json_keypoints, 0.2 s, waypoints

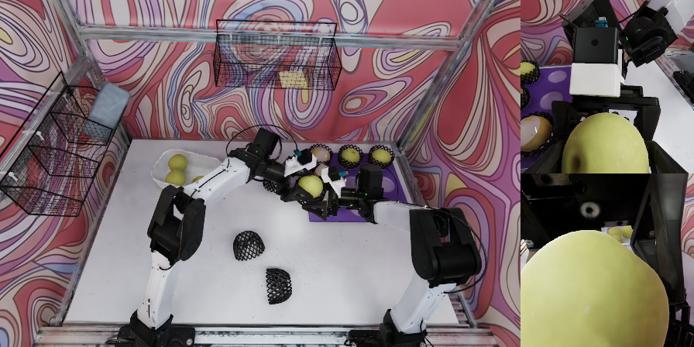R 380 -109 154, 20 96 -20, 97 -22 -7, 89. L 376 -101 205, -13 -91 -38, -99 14 2, 74. Camera -121 54 886, 62 -2 -78, 1 -100 3
{"right": {"points": [355.2, -223.9, 177.8, 326.8, -96.8, 158.0, 432.5, -120.8, 150.4]}, "left": {"points": [392.0, 8.3, 250.6, 329.3, -95.1, 205.8, 422.5, -107.9, 203.8]}}

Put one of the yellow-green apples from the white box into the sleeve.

{"right": {"points": [356.0, -223.2, 176.8, 331.8, -97.5, 156.4, 427.4, -118.6, 149.3]}, "left": {"points": [394.1, 6.7, 248.9, 329.1, -96.3, 203.2, 428.8, -109.2, 201.0]}}
